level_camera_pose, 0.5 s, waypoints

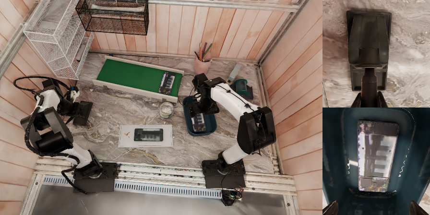R 203 844 403, 1 100 -2, 98 0 18, 90. L -438 868 418, 5 99 14, 99 -3 -10, 18. Camera 942, 0 89 46, 100 0 0
R551711351501600498598500518090 L391717354505599514599497490018

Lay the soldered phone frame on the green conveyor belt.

L391716354505599514599497490048
